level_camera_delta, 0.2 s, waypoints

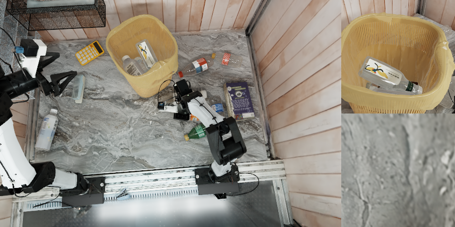R 33 1049 287, -26 96 3, 9 -1 100, 51. L -308 587 305, 68 39 62, 69 -6 -73, 80. Camera 1075, 0 97 26, 100 0 0

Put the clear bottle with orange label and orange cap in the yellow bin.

R504501497496502481499 L500501500500500500500
